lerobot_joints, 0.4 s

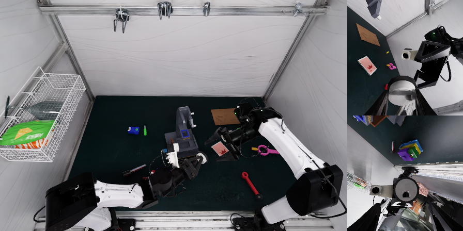R joints 14 88 82 -82 -53 51, 227 -108 243, -18 78 -59, -65 -55 -53, 73. L joints -67 79 26 53 -16 -58, 205 -47 216, 64 -77 -2, -39 -34 86, 43. Camera -121 56 877, 64 -1 -77, -1 -100 1
{"right_j1.pos": 14.1, "right_j2.pos": 88.1, "right_j3.pos": 81.7, "right_j4.pos": -81.7, "right_j5.pos": -53.4, "right_j6.pos": 50.8, "right_grip.pos": 78, "left_j1.pos": -67.0, "left_j2.pos": 79.4, "left_j3.pos": 26.5, "left_j4.pos": 52.8, "left_j5.pos": -16.2, "left_j6.pos": -58.5, "left_grip.pos": 46}

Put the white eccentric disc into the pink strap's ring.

{"right_j1.pos": 15.0, "right_j2.pos": 87.2, "right_j3.pos": 79.7, "right_j4.pos": -78.3, "right_j5.pos": -53.4, "right_j6.pos": 53.0, "right_grip.pos": 79, "left_j1.pos": -67.0, "left_j2.pos": 79.2, "left_j3.pos": 26.4, "left_j4.pos": 52.6, "left_j5.pos": -15.9, "left_j6.pos": -58.1, "left_grip.pos": 31}
